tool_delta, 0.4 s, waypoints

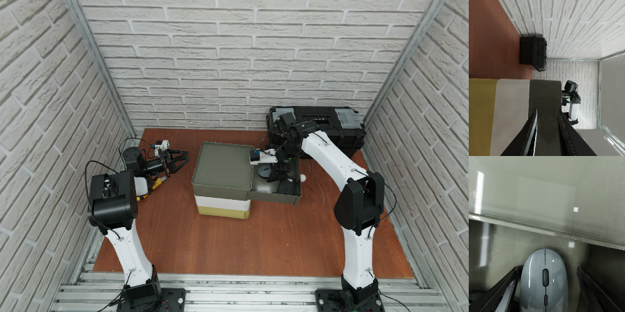R 132 709 523, -41 91 7, -11 -13 98, 81. L -180 695 570, 91 1 42, -1 -100 3, 30. Camera 880, 1 77 64, 100 -1 0

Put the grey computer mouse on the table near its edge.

R501497499501500500460 L500500500500500500499
